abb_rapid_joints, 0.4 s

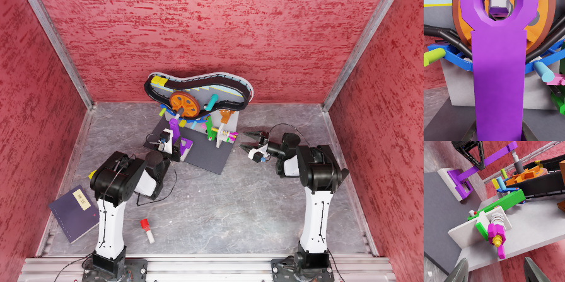R joints 2 132 59 73 -66 -62, 465 -140 108, 38 92 -1, 42 -16 89, 55. L joints -19 123 42 80 -3 -1, 474 139 109, 95 -31 -2, -31 -95 1, 36. Camera -132 21 962, 57 -3 -82, -1 -100 3
T_ROB_R: MoveAbsJ [1.5,131.8,59.3,73.0,-66.0,-62.3], vmax, fine, tool0;
T_ROB_R: g_MoveTo 54.6;
T_ROB_L: MoveAbsJ [-19.3,123.0,41.9,79.5,-2.5,-1.0], vmax, fine, tool0;
T_ROB_L: g_MoveTo 35.6;

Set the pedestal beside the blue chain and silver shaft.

T_ROB_R: g_MoveTo 53.8;
T_ROB_L: MoveAbsJ [-19.5,123.4,42.7,78.4,-3.0,-0.7], vmax, fine, tool0;
T_ROB_L: g_MoveTo 0.0;
